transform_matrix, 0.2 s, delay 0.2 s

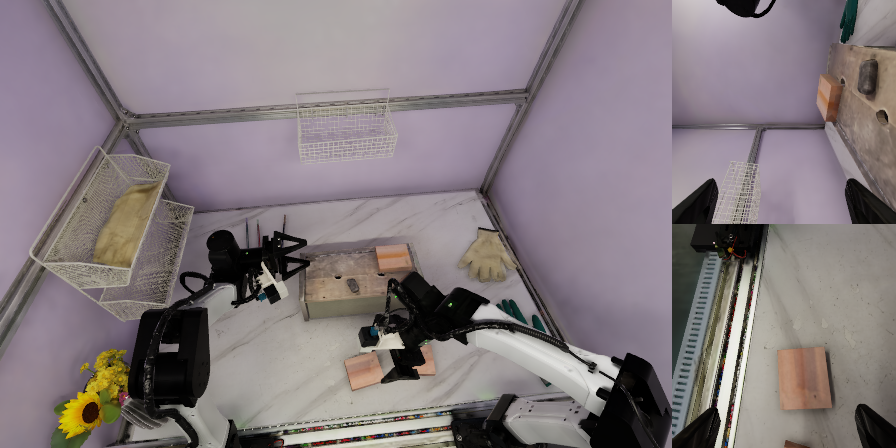R 150 -45 150, -17 61 -78, 98 14 -10, 91. L 376 113 245, 5 -100 0, 0 0 -100, 80. Camera -50 55 882, 63 -4 -78, -8 -100 -2
right matrix: -0.052 0.985 -0.167 0.150 0.780 0.144 0.609 -0.045 0.623 -0.099 -0.776 0.150; gripper: 0.091
left matrix: -0.999 0.002 0.047 0.376 -0.047 0.002 -0.999 0.113 -0.002 -1.000 -0.002 0.245; gripper: 0.080

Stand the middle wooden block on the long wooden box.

right matrix: -0.124 0.985 -0.119 0.157 0.754 0.172 0.634 -0.036 0.645 -0.011 -0.764 0.113; gripper: 0.092
left matrix: -0.998 -0.024 0.056 0.375 -0.056 0.001 -0.998 0.113 0.024 -1.000 -0.002 0.241
